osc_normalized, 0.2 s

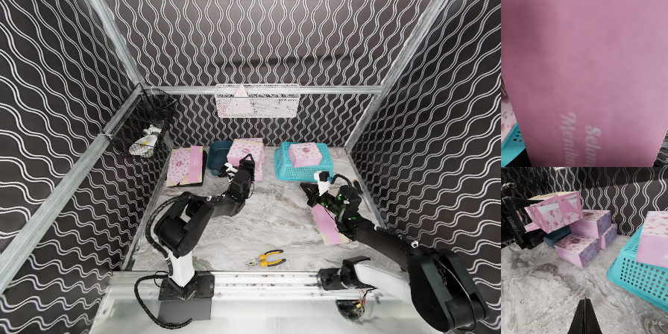R 329 -177 176, 78 60 -20, 57 -80 -18, 0. L 461 50 200, 98 -21 -5, 5 -1 100, 67. Camera -60 72 799, 63 -3 -78, -5 -100 0

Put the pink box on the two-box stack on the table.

[0.000, 0.000, 0.000, 0.000, 0.000, 0.000, 1.00, 0.160, -0.051, -0.008, 0.004, 0.002, 0.129, -0.41]
